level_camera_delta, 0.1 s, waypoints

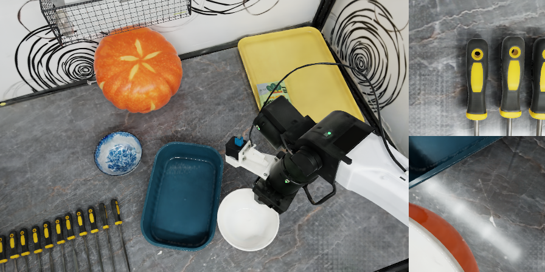R 110 602 152, -29 95 -11, 58 26 77, 4. L -454 694 28, -9 95 29, 95 0 32, 15. Camera 754, 0 90 43, 100 0 0

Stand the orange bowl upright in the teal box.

R480502510500500499496 L509461507498501500499
